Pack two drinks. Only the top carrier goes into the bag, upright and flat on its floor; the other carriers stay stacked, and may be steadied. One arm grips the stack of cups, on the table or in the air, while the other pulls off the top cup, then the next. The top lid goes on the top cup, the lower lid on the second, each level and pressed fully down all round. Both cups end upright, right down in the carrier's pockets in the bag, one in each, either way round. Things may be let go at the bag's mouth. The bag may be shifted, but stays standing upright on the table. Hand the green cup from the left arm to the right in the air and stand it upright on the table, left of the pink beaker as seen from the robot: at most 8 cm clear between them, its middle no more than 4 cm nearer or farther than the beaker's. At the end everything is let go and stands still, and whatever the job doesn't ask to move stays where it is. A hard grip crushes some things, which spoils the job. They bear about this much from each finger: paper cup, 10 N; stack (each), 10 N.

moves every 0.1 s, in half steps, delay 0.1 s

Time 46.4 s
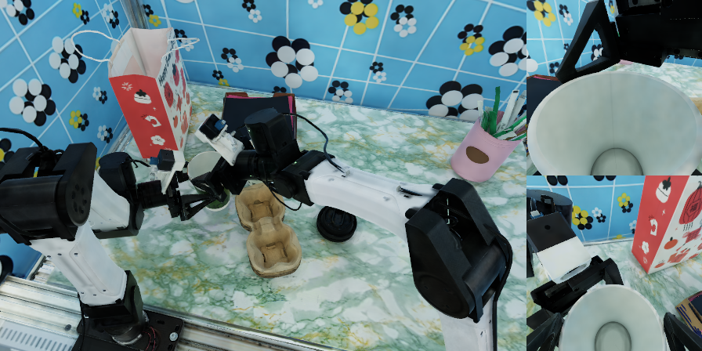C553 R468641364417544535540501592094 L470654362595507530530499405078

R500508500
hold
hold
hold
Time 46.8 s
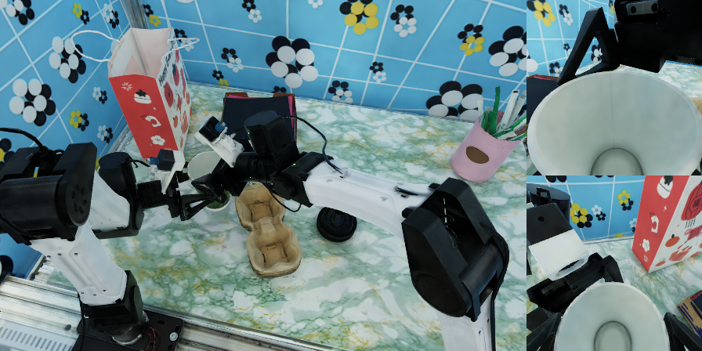C553 R468642364417544535540501592094 L470654362595507530530499405078

R500500500498500500495
R500500500498500500495
R500500498498500500495
R500500498498500500495
hold
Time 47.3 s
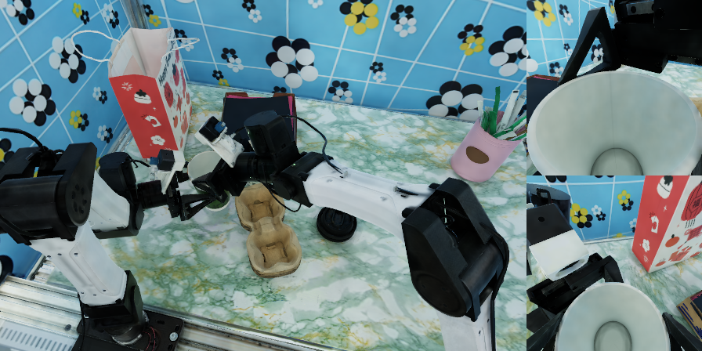C553 R468642364417544535539501592088 L470654362595508530530499405078

hold
R500500500500500500509
R502488500
R504476499
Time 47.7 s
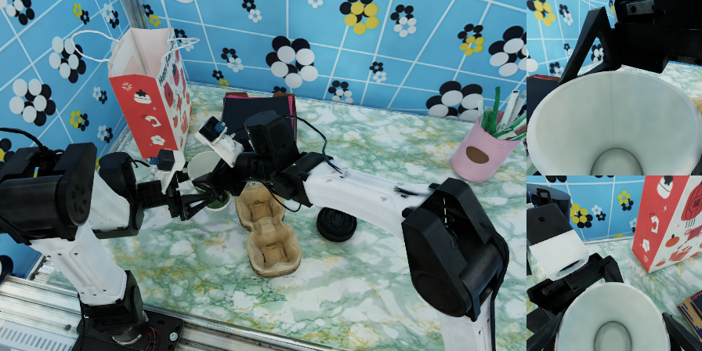C553 R468642364417544535539501592088 L470654362595508530530499405078

R506460501
R507442503
R509416502
R511392504
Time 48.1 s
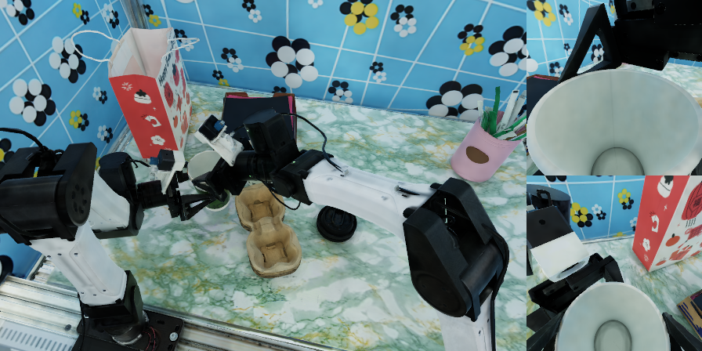C553 R468640364418546534540502592088 L470654362595508530530499405078

R515372503
R518356500
R525344494
R533334492
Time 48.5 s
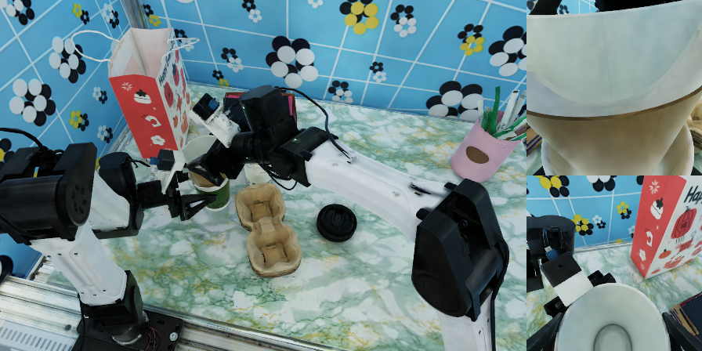C553 R468628366419548534540503591088 L470654362595507530530499405078

R573366489508512506500
R621428482503526503500
R661500485498540499500
R670514506503550503500
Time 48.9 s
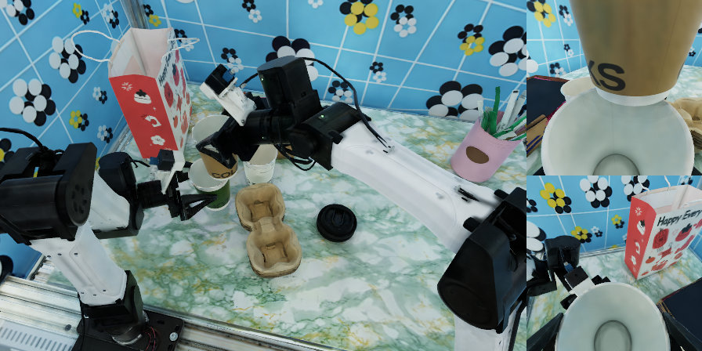C553 R482618362422549540547504588088 L470654362595507530530499405079

R659512531512558506500
R657520548513562505500
R647518569516564507500
R642512580518566508500
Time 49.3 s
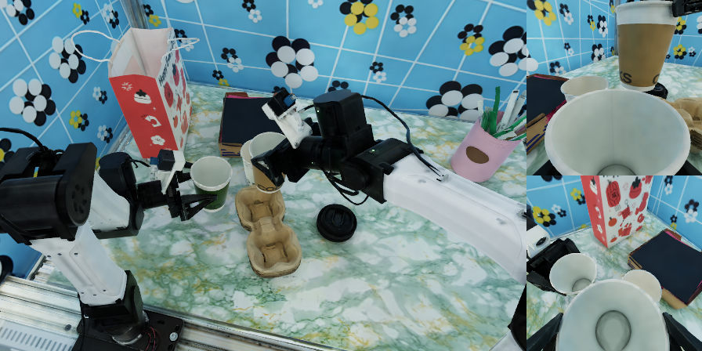C553 R507631366438552559570503571088 L470654362595508530531498405079

R628504600520564508500
R616502613522562507500
R584520598520550508500
R560558574515538505500
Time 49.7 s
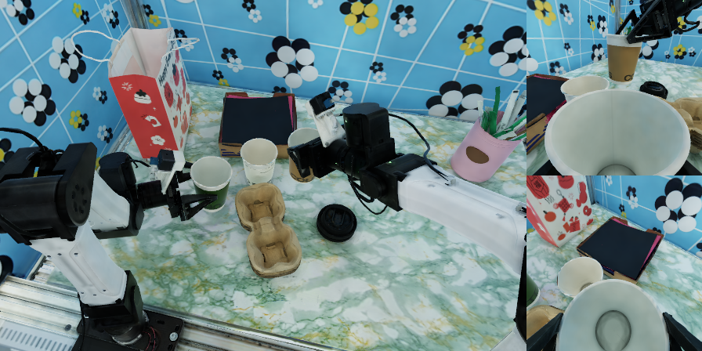C553 R525638381458548577588501547088 L470654362595508530531498405079

R536572541511522504500
R520564524511512504500
R511528520513508505500
R507502521516506507500
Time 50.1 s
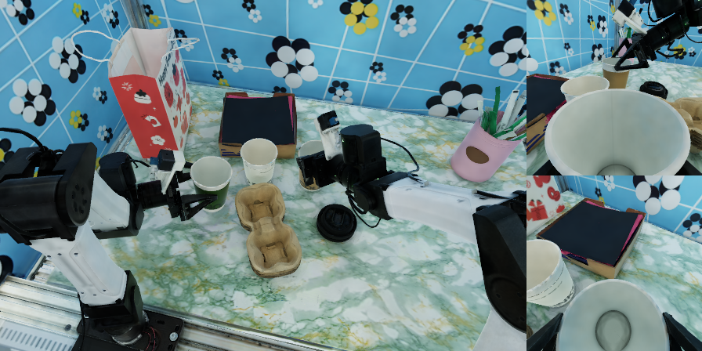C553 R529656383464551579591501541088 L470654362595508530531498405079

R504488519516506507500
R507496515512506506500
R509498510509506504500
R510496510507506503500
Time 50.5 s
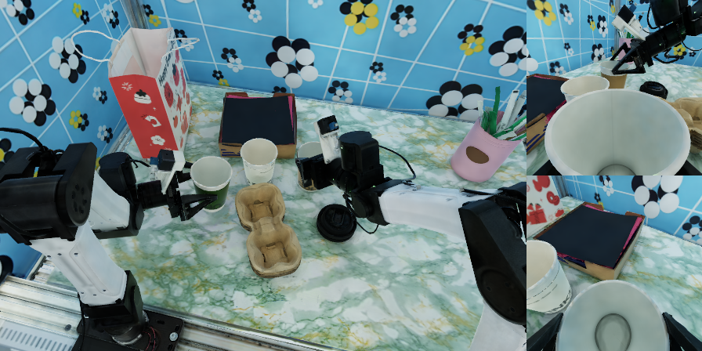C553 R529655385464545581592501540088 L470654362595508530531498405079

R510496508
R512496506
R512496506
R512496506
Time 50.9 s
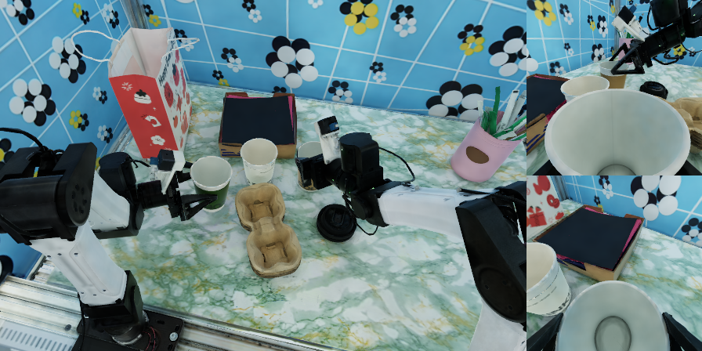C553 R529655385464544582592501540088 L470654362595508530531499405079

R509496504
R507496503
R505496503
R503496503
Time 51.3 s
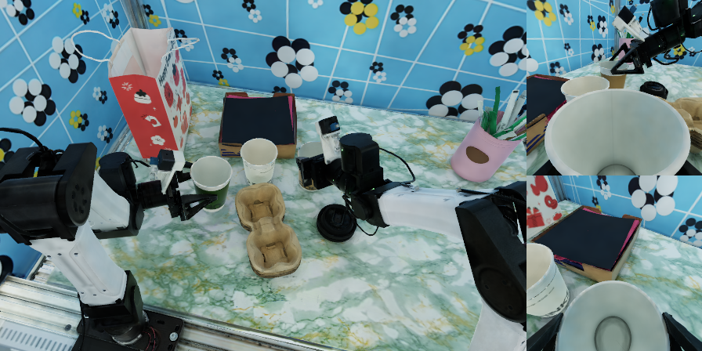C553 R529655385465544583592501539088 L470654362595508530531499405079

R502498501
hold
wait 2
R500498500500498500514
R498498500500498500507
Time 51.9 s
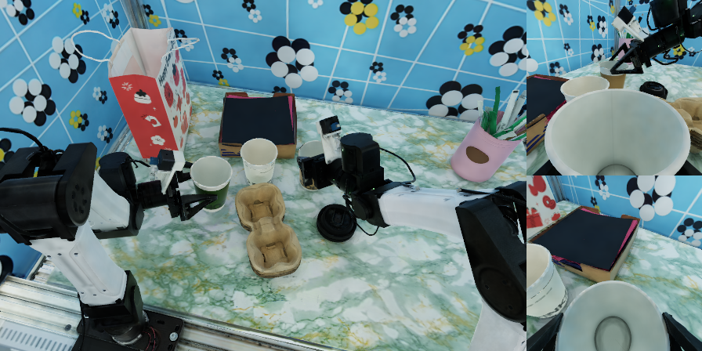C553 R530655385466544583592501538090 L470654362595508530530499405079

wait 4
R501488494
R503476487
R507456478
R513434466
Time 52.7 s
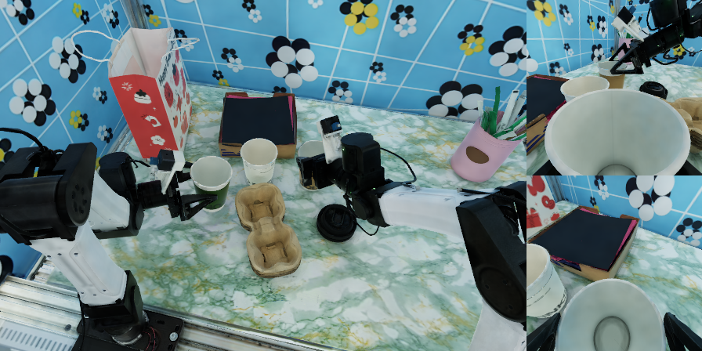C553 R530655385466544583593501538094 L470654362595508530530499405079

R478420456500486500500
R441420450500474500500
R393444447498456499500
R352458444497444497500
